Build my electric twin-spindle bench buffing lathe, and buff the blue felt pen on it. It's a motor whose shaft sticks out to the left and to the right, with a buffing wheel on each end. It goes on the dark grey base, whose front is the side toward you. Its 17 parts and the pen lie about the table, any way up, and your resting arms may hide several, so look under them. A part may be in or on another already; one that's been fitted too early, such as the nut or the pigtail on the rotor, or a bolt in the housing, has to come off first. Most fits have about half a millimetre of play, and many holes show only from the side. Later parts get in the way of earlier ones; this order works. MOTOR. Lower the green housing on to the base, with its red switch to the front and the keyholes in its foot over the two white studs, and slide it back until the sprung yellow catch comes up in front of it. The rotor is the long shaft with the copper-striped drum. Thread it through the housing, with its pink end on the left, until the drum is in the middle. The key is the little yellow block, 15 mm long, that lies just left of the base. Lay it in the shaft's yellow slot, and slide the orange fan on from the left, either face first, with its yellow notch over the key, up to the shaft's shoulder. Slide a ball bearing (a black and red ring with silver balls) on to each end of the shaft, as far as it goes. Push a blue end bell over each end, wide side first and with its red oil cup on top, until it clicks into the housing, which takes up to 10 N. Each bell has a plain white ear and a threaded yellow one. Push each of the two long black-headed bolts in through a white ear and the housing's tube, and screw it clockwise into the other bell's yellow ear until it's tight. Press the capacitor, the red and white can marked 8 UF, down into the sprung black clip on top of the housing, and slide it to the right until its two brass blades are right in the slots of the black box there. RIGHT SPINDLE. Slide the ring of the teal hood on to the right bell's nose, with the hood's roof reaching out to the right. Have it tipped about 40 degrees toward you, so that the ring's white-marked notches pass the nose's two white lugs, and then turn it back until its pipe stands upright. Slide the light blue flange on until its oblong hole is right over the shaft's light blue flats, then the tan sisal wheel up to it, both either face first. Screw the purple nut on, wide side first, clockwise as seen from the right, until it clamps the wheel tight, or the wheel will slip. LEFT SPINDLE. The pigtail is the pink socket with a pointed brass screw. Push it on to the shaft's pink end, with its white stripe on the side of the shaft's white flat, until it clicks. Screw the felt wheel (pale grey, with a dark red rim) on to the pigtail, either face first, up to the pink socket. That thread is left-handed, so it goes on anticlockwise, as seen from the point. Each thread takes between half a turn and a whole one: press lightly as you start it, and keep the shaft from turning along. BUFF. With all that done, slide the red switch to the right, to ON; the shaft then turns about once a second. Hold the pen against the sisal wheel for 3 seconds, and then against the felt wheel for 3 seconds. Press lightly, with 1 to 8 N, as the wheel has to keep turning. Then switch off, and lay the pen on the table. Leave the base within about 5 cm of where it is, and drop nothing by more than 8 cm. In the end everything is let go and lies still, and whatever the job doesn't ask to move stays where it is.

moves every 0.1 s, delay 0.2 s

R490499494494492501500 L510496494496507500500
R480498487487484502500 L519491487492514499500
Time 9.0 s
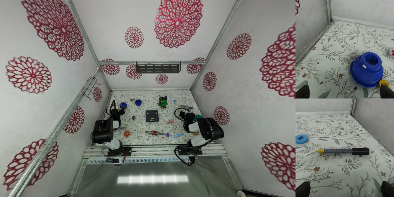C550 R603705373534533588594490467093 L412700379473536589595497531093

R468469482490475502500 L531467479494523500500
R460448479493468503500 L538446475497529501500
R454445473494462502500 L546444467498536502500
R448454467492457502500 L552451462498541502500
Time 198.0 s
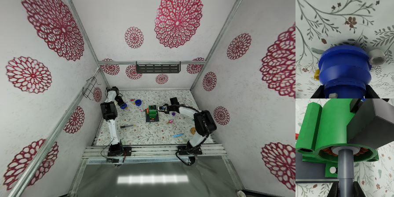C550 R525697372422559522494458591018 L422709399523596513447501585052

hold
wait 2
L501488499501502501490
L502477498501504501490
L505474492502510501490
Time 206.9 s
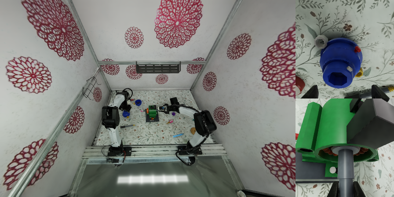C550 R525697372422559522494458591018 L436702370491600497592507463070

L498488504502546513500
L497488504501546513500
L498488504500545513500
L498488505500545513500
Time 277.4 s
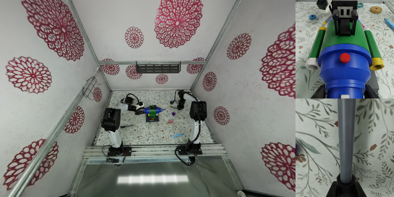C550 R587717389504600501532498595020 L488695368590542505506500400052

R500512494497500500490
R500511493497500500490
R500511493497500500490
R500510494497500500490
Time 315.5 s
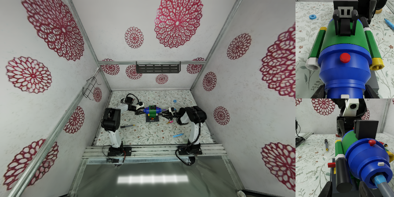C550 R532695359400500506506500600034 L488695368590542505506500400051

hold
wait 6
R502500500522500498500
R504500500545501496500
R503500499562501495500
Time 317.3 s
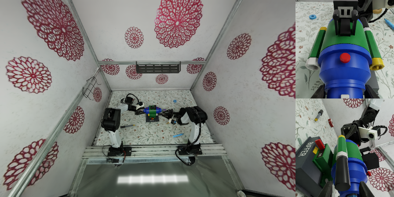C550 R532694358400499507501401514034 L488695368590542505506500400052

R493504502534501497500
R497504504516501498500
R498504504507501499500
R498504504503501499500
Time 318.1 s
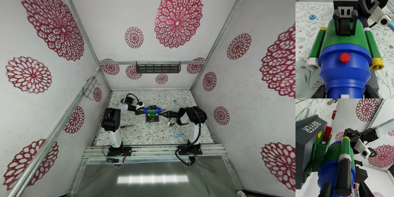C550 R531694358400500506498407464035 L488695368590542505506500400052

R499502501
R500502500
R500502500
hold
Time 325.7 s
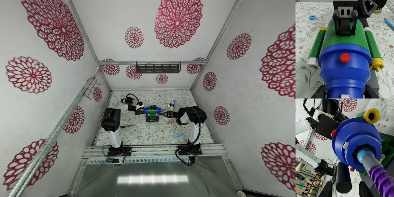C550 R531696359400499507504577564034 L488695369590542505506500400052

R501500499578501494500
R501500499556501495500
R501501499534501497500
R501501500515501499500
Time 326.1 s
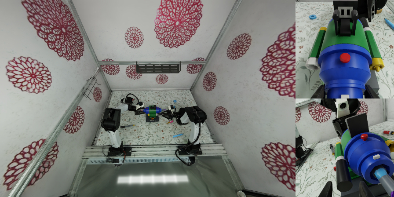C550 R531695359400499506506514599034 L488695369590542505506500400052

R501501500505501499500
hold
hold
R501501500496500500500
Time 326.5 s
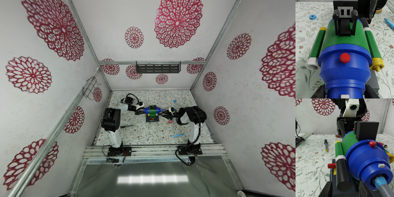C550 R531695359400499506506497600034 L488695369590542505506500400052

R501501500495500500500
R501501500495500500500
R500501499496500500500
R500501499497500500500
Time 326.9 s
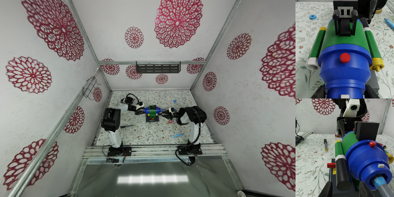C550 R532695359400499507507497600034 L488695369590542505506500400052

hold
hold
hold
hold
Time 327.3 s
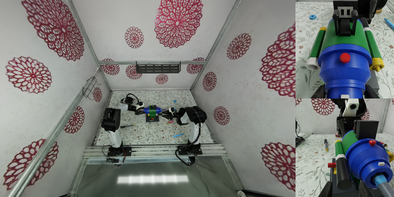C550 R532695359400500507507500600034 L488695369590542505506500400052

R494499499501499500500
R487498499503499500500
R488498499
R491498500
R495498502
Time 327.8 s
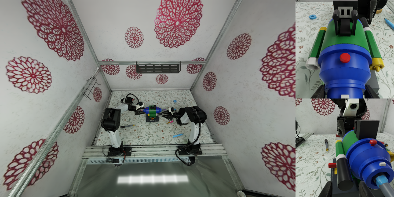C550 R530695358400500505505501600034 L488695369590542505506500400052

R497498504
R497498503
R497498503
R497498503
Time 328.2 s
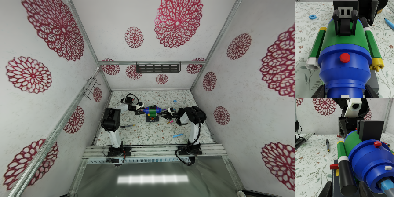C550 R530695358400500505505500600034 L488695369590542505506500400052

R498498502
R499499502
hold
hold
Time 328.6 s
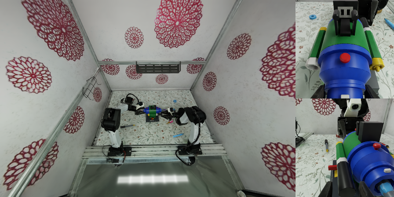C550 R529695358400500506506498600034 L488695369590542505506500400052

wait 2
R500500500499499500493
R500500500499499500493
R500501499499499500486
R500501498499499500486
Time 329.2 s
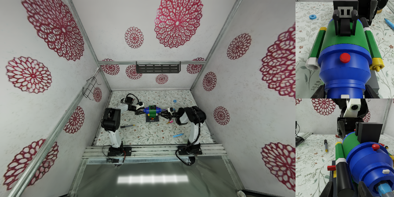C550 R529695359400499506506497600028 L488695369590542505506500400052

R500501499499500500486
R500501500499501500487
R500501500499501500493
R500501500499501500493
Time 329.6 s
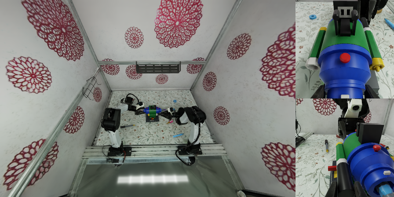C550 R529695359400499505505497600021 L488695369590542505506500400052

R500501500499501500493
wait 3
R499502500476501501490
R498502500453501503490
R498502500432500504490
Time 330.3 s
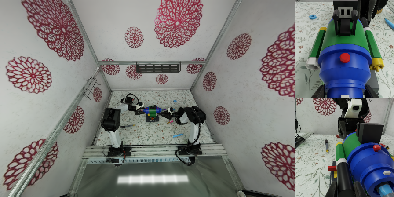C550 R529695358400499505505498600021 L488695369590542505506500400052

R498503500420500505490
R498503500413499505490
R498504499409499506490
R498504498429498504490
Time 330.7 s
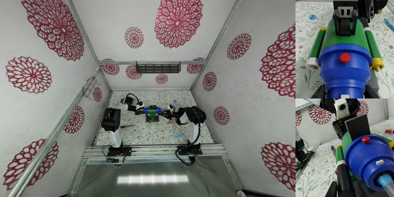C550 R529694359400499507505550586022 L488695369590542505506499400052

R498505497451498503490
R497505496467497502490
R497505495478497501490
R497504494486497500490
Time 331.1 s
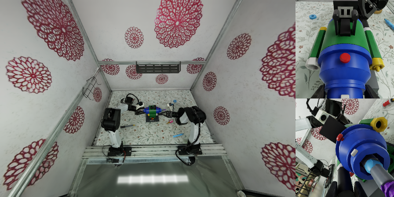C550 R529694360400499509504586552021 L488695369590542505506499400052

R497504494490497500490
R497504494492496500490
R498504494493496500490
R498504495495497499490
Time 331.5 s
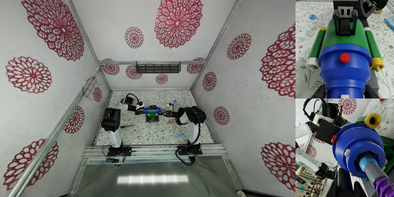C550 R529695360400499510503590544020 L488695369590542505506499400052

R498504495497497499490
R498503495498497499490
R498503496498497499490
R498503496
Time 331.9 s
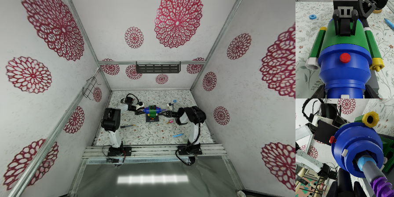C550 R529695360400499509503591542020 L488695369590542505506500400052

R498503496
R498503496
R498503496
R498503496
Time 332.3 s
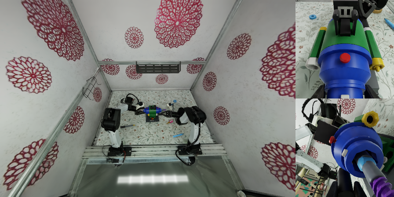C550 R529695360400499509503591541020 L488695369590542505506500400052

R498503496
R498503496
R498503496
R498503496499498500516 L500500500500500500516
R498503496499498500516 L500500500500500500516
R499502496502498500511 L500500500500500500515
R505499505506502500500
R507498508508504500500 L498500501
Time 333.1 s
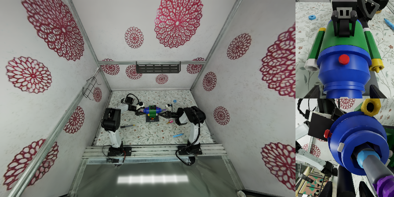C550 R527696356400500503501594534034 L489695368590542505505500400066

R506498508507504500500 L498500501
R505498504507502501500 L498501498500501500500
R502498500505499501500 L499502495500502500500
R511501500506500500500 L486499494501502502500
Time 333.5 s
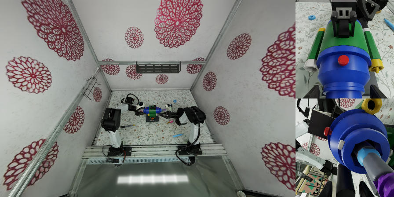C550 R528696357400500505502593537034 L489695368590542505505500400067

R522503501507501498500 L473496494500501504500
R528503501511503496500 L456498491499499510500
R526503499513504493500 L447498489499498516500
R520495495517505488500 L438506474497498526500
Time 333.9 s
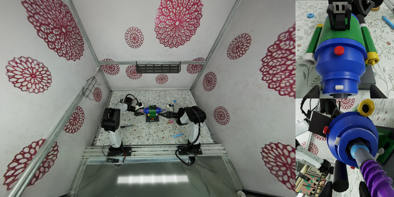C550 R533698358400501506504590542035 L482695368590544505505501400067

R514486492521505484500 L431513462495499535500
R513481489525506480500 L423517452493499541500
R515484491525508477500 L417522446491499545500
R517488492525510475500 L413526441489498546500
